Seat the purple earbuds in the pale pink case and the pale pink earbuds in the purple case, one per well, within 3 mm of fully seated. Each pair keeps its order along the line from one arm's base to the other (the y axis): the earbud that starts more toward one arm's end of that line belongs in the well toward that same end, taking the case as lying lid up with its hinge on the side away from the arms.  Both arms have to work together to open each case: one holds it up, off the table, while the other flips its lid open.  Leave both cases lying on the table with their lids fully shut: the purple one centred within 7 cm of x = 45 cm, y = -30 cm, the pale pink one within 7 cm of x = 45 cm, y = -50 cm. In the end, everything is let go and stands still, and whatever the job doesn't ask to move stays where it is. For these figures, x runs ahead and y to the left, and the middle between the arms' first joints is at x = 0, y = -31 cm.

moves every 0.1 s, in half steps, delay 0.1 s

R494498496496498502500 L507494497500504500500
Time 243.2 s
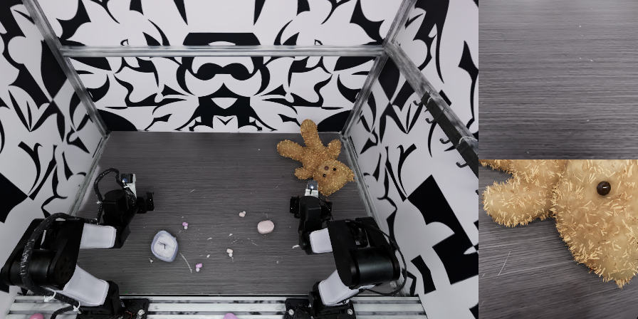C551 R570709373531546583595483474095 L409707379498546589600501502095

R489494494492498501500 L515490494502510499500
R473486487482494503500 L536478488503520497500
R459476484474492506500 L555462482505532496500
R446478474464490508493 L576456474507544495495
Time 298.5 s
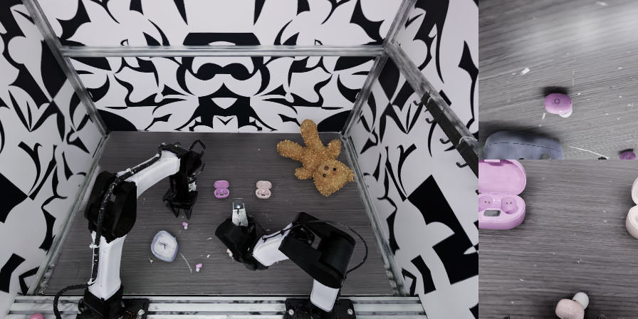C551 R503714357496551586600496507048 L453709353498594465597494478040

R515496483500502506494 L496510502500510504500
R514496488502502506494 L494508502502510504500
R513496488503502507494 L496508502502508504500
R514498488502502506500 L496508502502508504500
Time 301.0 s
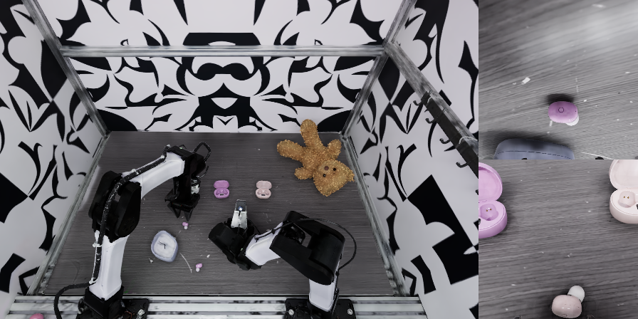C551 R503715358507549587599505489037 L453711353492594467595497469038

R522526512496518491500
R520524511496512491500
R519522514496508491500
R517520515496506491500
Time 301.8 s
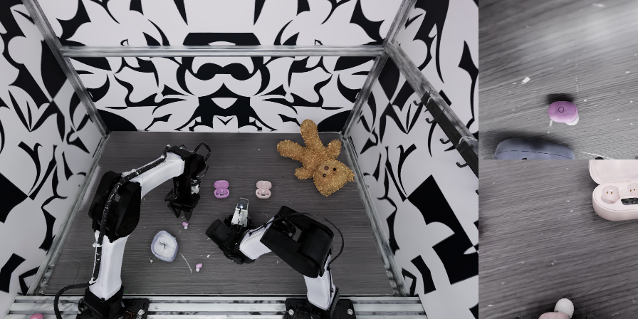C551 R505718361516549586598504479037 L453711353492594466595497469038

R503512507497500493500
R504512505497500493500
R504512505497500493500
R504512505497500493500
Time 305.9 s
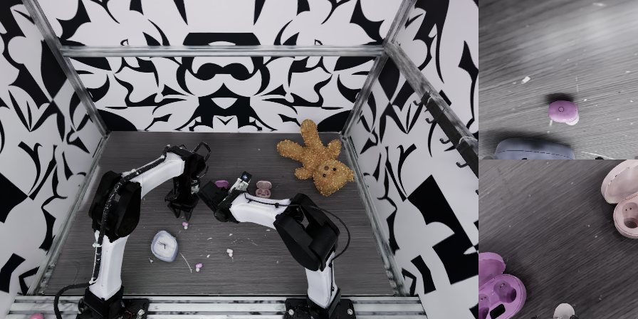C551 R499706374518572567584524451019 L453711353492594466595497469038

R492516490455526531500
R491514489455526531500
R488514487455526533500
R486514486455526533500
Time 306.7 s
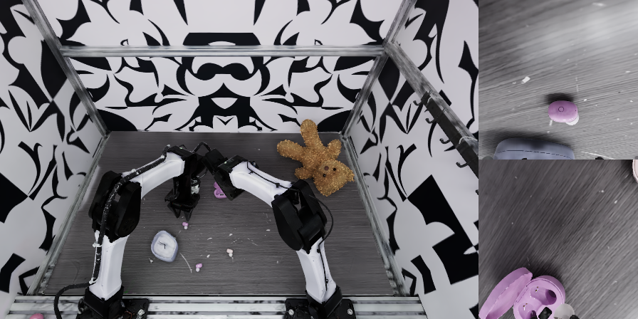C551 R495705381504593538557529423019 L453711353492594466595497469038

R481512486453526534500
R481512484453526534500
R480510482455526533500
R480510478458522530500
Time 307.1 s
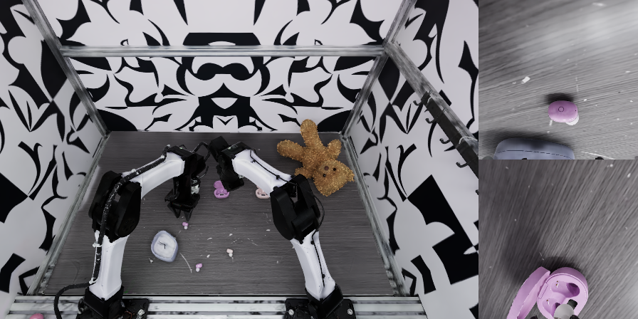C551 R493705386493597524541525412019 L453711353492594466595497469038

R481510475461518527500
R481508475465516525500
R483508479467516524500
R485506478472514520500
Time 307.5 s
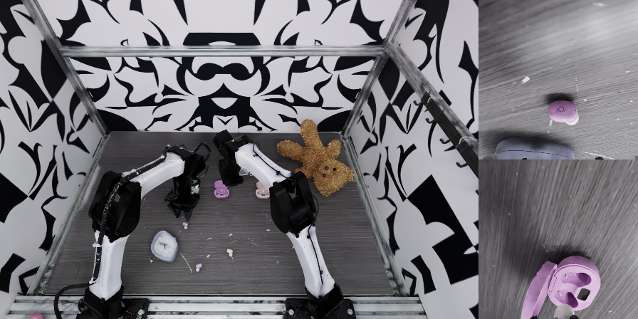C551 R491706387482598513529518406019 L453711353492594466595497469038

R486506477474512517500
R486504477476510514500
R488504477479506511500
R492504475482504509500
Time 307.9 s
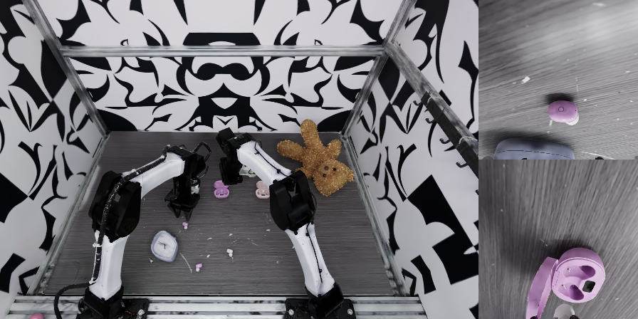C551 R489706388476597508522513403019 L453711353492594466595497469038

R496504474485502506500
R496504474486500503500
R498504473486500503500
R498504473486500503500
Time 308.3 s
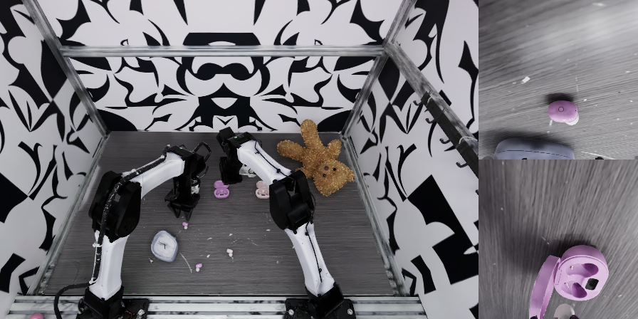C551 R489706388475597507520512403019 L453711353492594466595497469038

R497504477488500503500
R500504483492500501500
R500504489
R501504493
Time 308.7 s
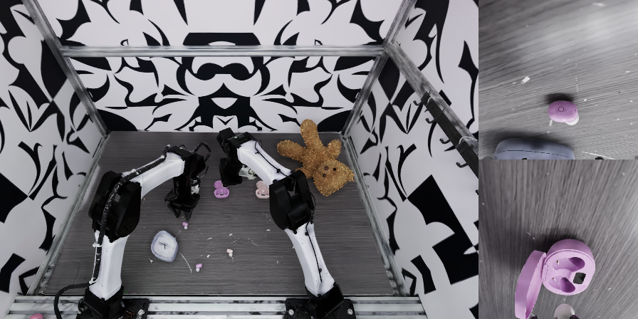C551 R489707386474596503520508402019 L453711353492594466595497469038

hold
hold
hold
R499496503
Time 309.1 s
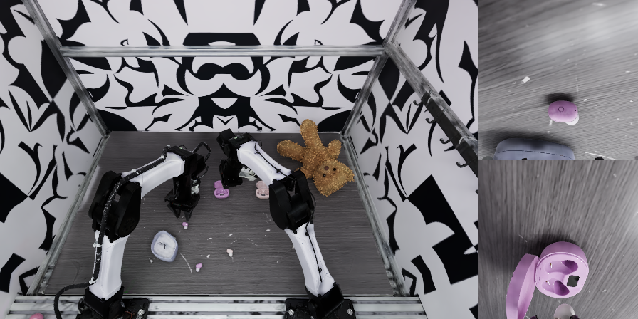C551 R489707385474596501520507402019 L453711353492594466595497469038

R499496503
R499496503
R501496502
R501496502
R501496502
R499496503
R498502501 L501506502
R497506499503496501500 L501512502499498498500
R498514496504494500500 L502524504
R498520494505492502500 L500536506
R496514500508494503500 L499546503501498497500
R492502507510494504500 L497546499
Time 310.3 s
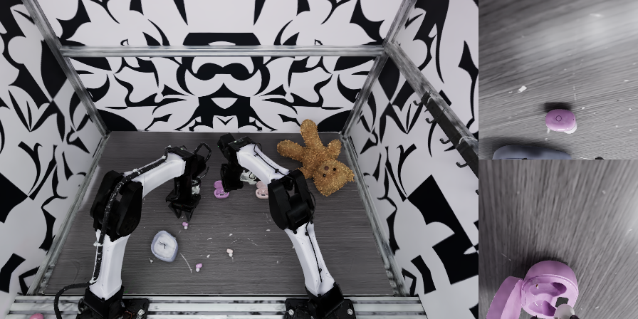C551 R490713383476597498521504402019 L454713353493594466595497470038

R489490511513494505500 L499540498
R487488512513494505500 L503534501
R490496508510496504500 L502530499
R490498508510496504500 L498528496
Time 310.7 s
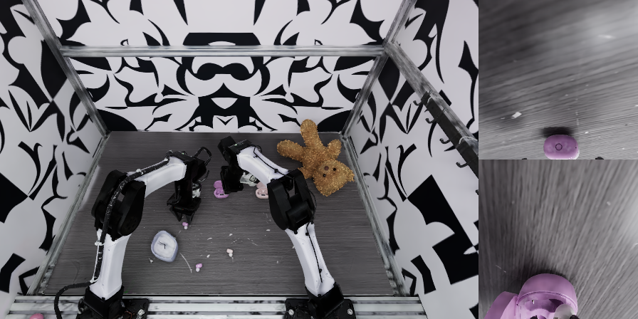C551 R490715383474597500522506403019 L454717353493594466595496470038

R493502505508496503500 L498524496
R493500505508496503500 L498522494
R492494507508496503500 L498518496
R492492507508496503500 L498514496
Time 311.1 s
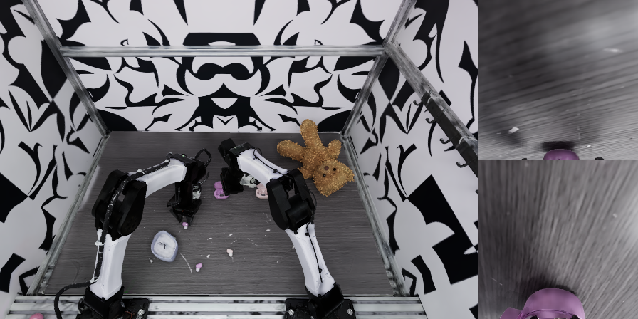C551 R490717383474597500522506403019 L454720353494594467595496470038

R493492505507496501500 L498512496
R493492505505496502500 L498510496
R493492503505496502500 L498510496
R493492503505496502500 L498508496
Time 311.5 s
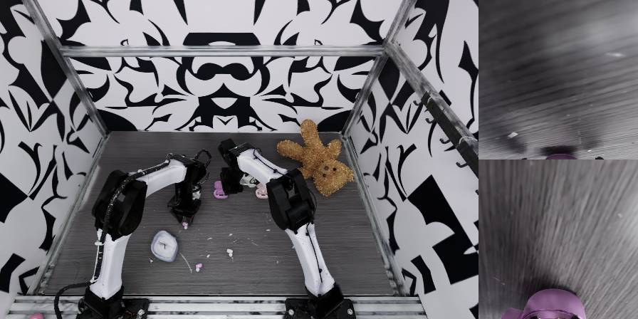C551 R490717383474597501522507403019 L454720353494594467595496470038

R493492503505496502500 L499506498
R494492502505496502500 L499504498
R496492502
R496492502
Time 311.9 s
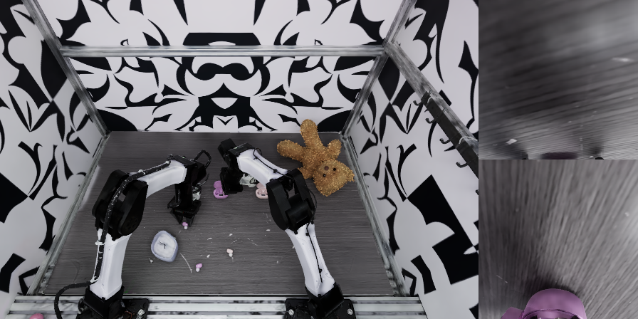C551 R489717384473596502523508403019 L453721352494594466595496470038

R498492501
R500494500
R501494502
R501494502
R501494502
R501496502
R501496502
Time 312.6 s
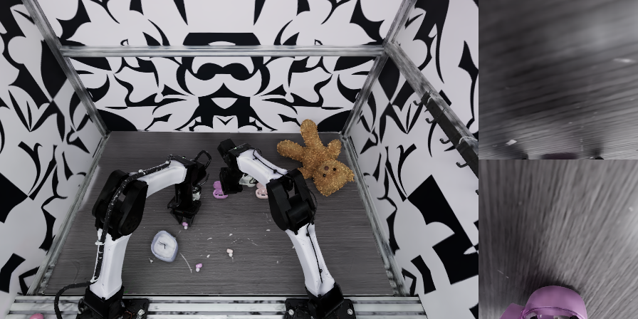C551 R489717384473596502524509403019 L453721352494594466595496470038

hold
hold
hold
R503500501500500500514 L500498500499502498495
R500500500500500500505 L500500500499502498495
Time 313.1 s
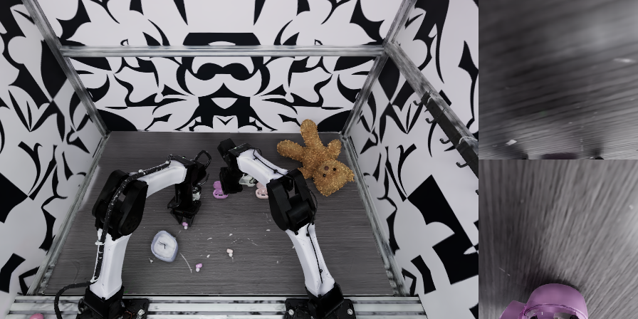C551 R489717384473596503524510403021 L453721352494594466595496470037

R501500502 L500498500500502500494
R502500499 L500500500500502500494
L498500501500502500494
R500500500 L498500501500502500494
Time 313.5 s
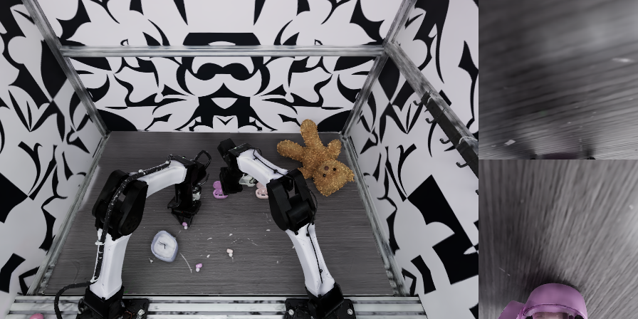C551 R489717384473596503524510403024 L454721352494594466595496470028

R502500499 L500500500500502500494
L500500500500500500494
L498500501500500500494
L500500500500500500494
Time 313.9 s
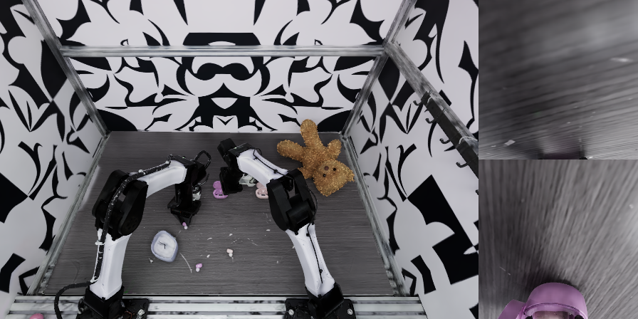C551 R489716384473596503524510403024 L454721352494594466595495470020

L500500500500500500494
L500500500500500500495
L500500500500500500495
R502498499 L498500501500500500507
R503492497
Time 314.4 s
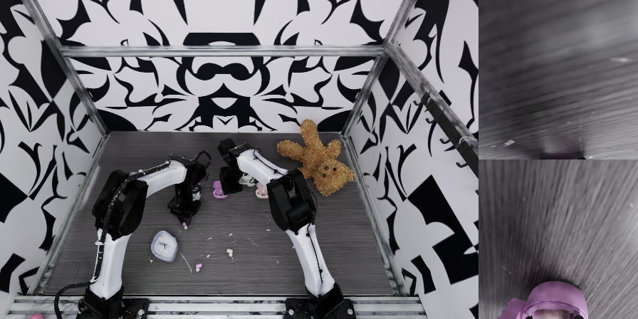C551 R489716384472596503524510403024 L454721352494594466595495470019

R506476493 L500492500
R511462489 L500486500
R514446475499498498500 L506474504503504497500
R517438463499494498500 L513460510506508493500
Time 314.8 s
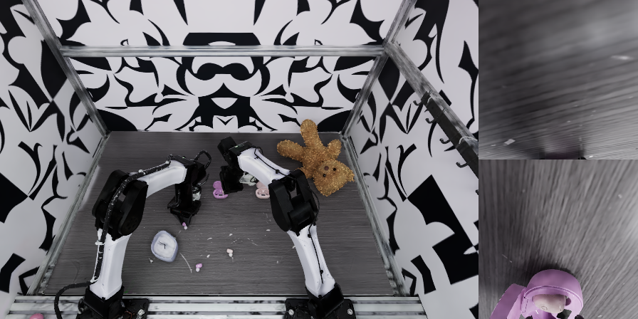C551 R489713383472596503524510404024 L453721352494594466595495470019

R521450440497484497500 L527450519511514485500
R524464421494476496500 L541442526517520478500
R516486429493476494500 L538446524515518479500
R510500423493472494500 L541446526519520477500
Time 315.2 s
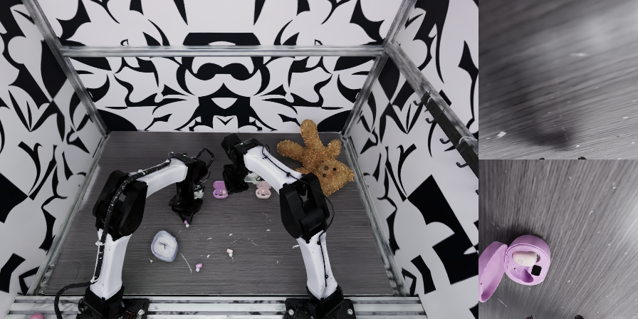C551 R493703375473596503530511405024 L456719353495595468593492464019

R506508420494466496500 L545446531522522474500
R509510412492464497500 L548446532523524471500
R508504413495462498500 L554448538526526468500
R508502413497460499500 L559448543530526466500
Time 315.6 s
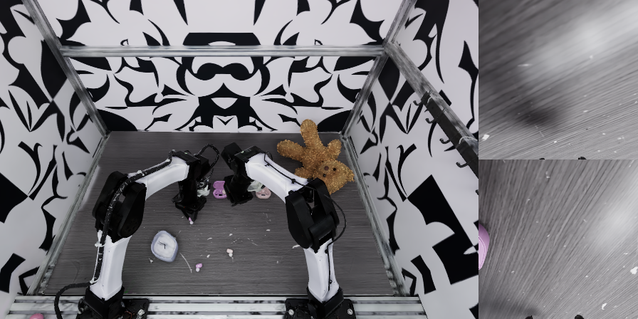C551 R496703363476597496545507411024 L460716355500596472588486454019

R508504413495460498500 L559450545530526466500
R508506413495460498500 L567448548532528461500
R509508412495460498500 L573444552535532458500
R507510432493470499500 L562446546531526464500
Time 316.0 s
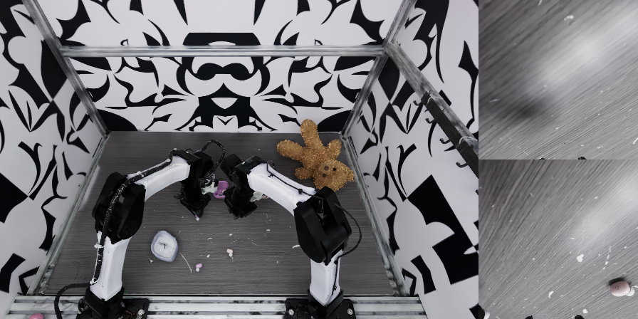C551 R498702349479597491561506421024 L466714358508597478579480442019

R503508449496478500500 L568444550532528461500
R500508463496482500500 L574442554535532458500
R499510472496488500500 L582442559537536453500
R497508482496492500500 L587444560539538452500
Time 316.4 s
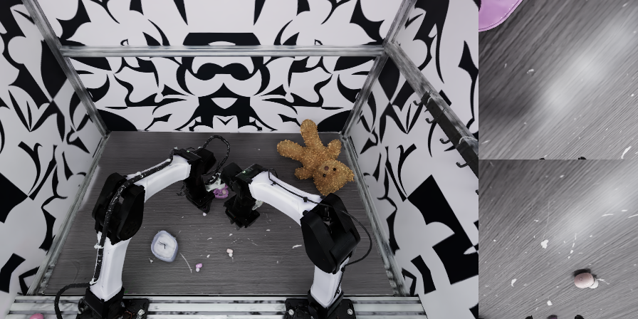C551 R500702341481597488570505429024 L473713362518597483567475430019

R496508491496496500500 L590446561540540449500
R496510491494498500500 L591448560540540449500
R496510491 L592452562540542449500
R496510491 L592454562539542447500
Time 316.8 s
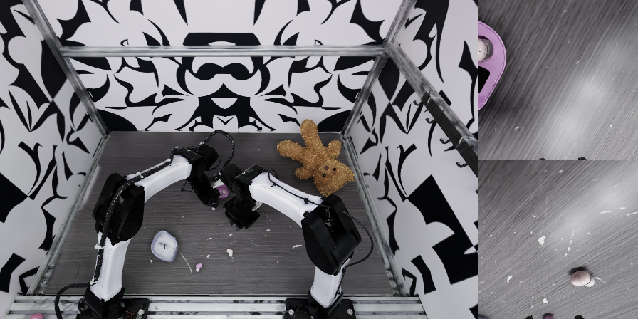C551 R500701341481597488572506430024 L482710367533594490549474417019

R497510493 L594464561537542448500
R498508494 L593472559536542451500
R498508496 L593474559536542451500
R499508498 L593470559537542448500
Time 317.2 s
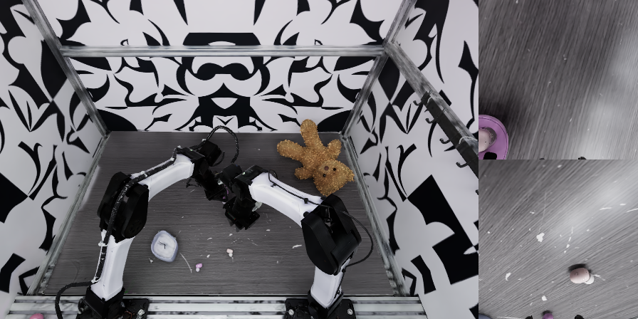C551 R499702340480597487572506431024 L491710373548588492528476407019

R499508498 L592466557539544447500
R500508500 L592464557539544447500
R500506500 L589466554537542448500
L581466549534538452500
